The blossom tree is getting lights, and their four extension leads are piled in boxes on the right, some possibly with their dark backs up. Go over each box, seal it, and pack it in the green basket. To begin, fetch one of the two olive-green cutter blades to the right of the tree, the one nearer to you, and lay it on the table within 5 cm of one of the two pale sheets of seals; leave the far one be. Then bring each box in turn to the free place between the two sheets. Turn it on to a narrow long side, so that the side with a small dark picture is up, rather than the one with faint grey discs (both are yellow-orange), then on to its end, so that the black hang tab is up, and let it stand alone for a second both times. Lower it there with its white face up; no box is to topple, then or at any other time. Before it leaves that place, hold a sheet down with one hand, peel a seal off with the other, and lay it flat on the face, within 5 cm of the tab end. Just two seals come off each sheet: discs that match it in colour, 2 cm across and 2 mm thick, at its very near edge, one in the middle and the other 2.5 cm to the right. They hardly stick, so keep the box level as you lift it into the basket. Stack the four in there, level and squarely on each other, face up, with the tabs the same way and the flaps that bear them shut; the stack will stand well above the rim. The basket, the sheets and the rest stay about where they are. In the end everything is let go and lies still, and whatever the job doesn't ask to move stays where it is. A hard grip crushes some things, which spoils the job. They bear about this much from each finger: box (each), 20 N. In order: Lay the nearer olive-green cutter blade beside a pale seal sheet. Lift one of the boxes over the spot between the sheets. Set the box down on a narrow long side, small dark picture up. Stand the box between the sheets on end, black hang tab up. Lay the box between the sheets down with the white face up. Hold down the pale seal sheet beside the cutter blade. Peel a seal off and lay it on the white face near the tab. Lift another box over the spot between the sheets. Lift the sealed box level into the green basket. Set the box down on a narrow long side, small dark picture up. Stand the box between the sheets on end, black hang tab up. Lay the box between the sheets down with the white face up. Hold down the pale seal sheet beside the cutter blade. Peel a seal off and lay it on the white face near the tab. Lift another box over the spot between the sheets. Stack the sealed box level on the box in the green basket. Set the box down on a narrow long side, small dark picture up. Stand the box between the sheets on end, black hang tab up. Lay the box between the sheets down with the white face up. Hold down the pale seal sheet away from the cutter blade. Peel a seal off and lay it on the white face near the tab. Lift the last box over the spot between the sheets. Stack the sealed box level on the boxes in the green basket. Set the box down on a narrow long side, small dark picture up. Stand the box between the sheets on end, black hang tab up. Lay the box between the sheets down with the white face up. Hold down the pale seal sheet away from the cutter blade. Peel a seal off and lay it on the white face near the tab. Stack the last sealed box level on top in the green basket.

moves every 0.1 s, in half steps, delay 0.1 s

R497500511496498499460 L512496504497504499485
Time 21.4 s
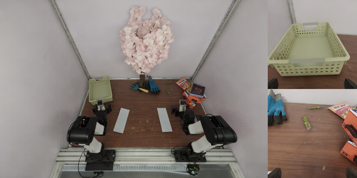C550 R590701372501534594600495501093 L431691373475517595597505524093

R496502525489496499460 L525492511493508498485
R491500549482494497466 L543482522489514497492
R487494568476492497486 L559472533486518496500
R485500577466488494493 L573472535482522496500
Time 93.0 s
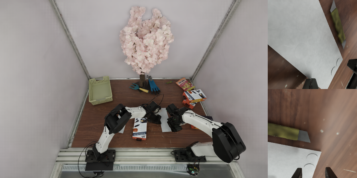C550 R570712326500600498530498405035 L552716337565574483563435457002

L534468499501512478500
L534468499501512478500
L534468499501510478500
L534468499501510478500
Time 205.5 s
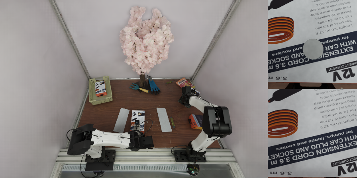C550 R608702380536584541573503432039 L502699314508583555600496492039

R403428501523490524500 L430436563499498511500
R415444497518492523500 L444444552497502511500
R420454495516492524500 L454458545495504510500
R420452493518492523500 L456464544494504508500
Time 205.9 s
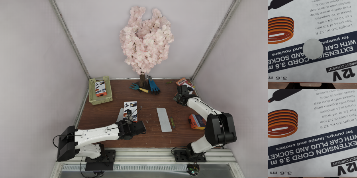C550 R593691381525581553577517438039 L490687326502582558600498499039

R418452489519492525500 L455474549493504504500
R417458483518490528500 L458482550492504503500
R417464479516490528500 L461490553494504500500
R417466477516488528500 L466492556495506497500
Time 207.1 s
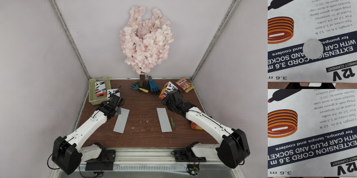C550 R556676368487571569576552460039 L459680353488583554599504514039

R427454457509484535500 L480488587505508490500
R428454454509484535500 L480486587507508489500
R437458462508486531500 L476488588507508489500
R448464469508488529500 L477488590507506489500
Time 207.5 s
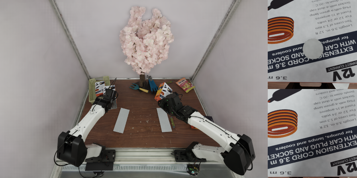C550 R546671360473566570571563468039 L451680364487584553598504518039

R465472482506492523500 L475490590509506489500
R476476491504494518500 L473492591509508489500
R482478497504496513500 L471494592509508489500
R485480499504496511500 L470494594509508491500
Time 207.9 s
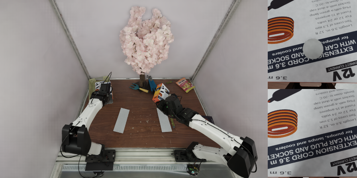C550 R542670357466564569567568470039 L442680374485584552598504521039

R485480501506496511500 L471496596511506490500
R488480502506496511500 L469498597511506490500
R488480502505496509500 L467496597511506490500
R488480502505496509500 L465496598511506490500
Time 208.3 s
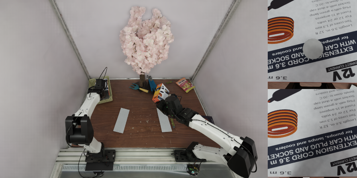C550 R541670357465563569567568470039 L433680385484584551597504524039

R490482501505496509500 L464496596512506492500
R494486500504498507500 L462498595512506492500
R496492501 L464502594510506492500
L462504595509506491500
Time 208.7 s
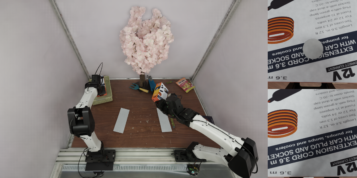C550 R540667357462560570564572473039 L424680396483584552596503527039

R500504500 L470518582509506491500
R502506499 L478534568508506491500
R502506499 L493556549506508492500
R502504499 L504560543508508491500
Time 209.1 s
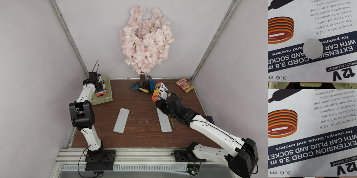C550 R540667357462560570564572474039 L417683404481584552595503530039

L508548537510508492500
L510550530508508491500
L511552528506508492500
L511554526503508491500
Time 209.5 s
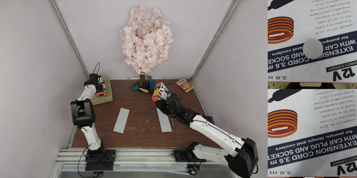C550 R540667357462560570564572473039 L416689406482583552596503529039

L511550522503508491500
L511544522503508491500
L513540519503508491500
L511540520503508491500
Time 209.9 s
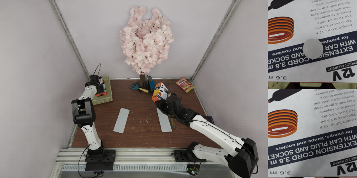C550 R540667357462560570564572473039 L416693407482584551596503529039

L513542519501508489500
L512542517501508489500
L512542517501508489500
L512534517501508491500
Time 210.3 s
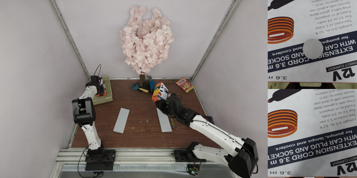C550 R540667357462560570564572473039 L416695407482585550596503529039

L512528517503506491500
L512526517503506491500
L512526517503508491500
L512526517503508491500
L512524517503508491500
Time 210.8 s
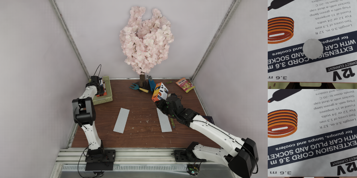C550 R540667357462560570564572473039 L416696407482585550596503529039

L511522513503506491500
L508514510503504495500
L504504507
L501500504
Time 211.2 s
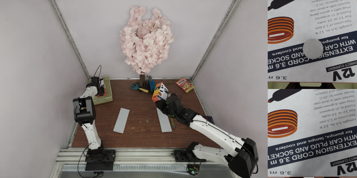C550 R540667357462560570564572473039 L417699409487585551596500526039

L501500502
hold
hold
hold
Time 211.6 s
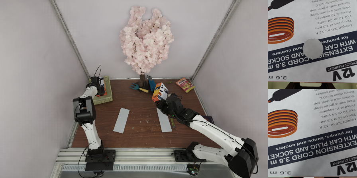C550 R540667357462560570564572473039 L418699409487585552597499526039

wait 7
R489502493501496504500 L501504497
R480506484501494508500 L501508497
R462516462501488516500 L501510497497500499500
R448526444499482523500 L501510497
R449526441500482525500 L500508500
R446518440500480532500 L500508500497500499522
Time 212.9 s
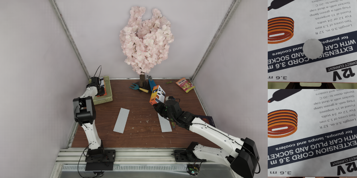C550 R535671351455559567563574476039 L418700409487585551597499526039

R445512436501480535500 L500508500497500499522
R446512434499478536500 L500506500497500499512
R448512427497476537500 L500498500
R452510425496476537500 L500492500
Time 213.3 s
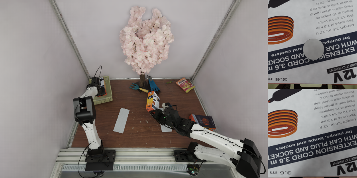C550 R528676341442554561555581480039 L418701409487586550597499526059

R456510424496476537500 L502490499
R462506428497478535500 L501478497502500499500
R467504433496480533500 L501466497506500500500
R474498447497484528500 L503438484506500500500
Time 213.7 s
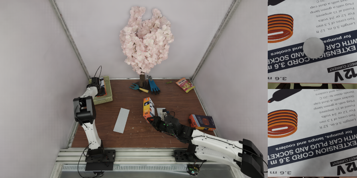C550 R522680329429548552546587483039 L418702408487586550597499526059

R480494460497486524500 L504412473507500502500
R488490477499490517500 L504410473509500501500
R492490484500492513500 L511402463506500500500
R494492487501494510500 L520408451501500497500
